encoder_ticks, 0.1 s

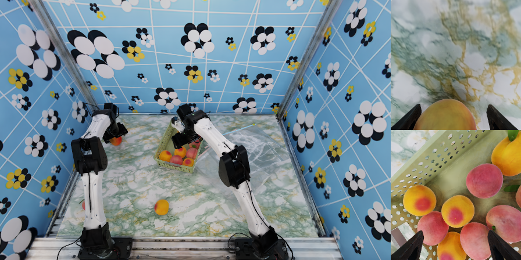R joints 32 142 138 -69 -12 -4, 443 21 111, 14 33 -93, 63 -76 -18, 78. L joints 8 147 131 -61 -8 -30, 538 404 29, 20 16 -97, 62 -78 -1, 81. Camera -118 -50 904, 63 1 -77, 1 -100 0
2417,3658,3622,1263,1916,2007,78,2138,3716,3542,1351,1962,1709,81

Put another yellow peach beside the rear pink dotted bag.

2419,3673,3624,1283,1918,2015,84,2138,3716,3542,1351,1962,1709,82
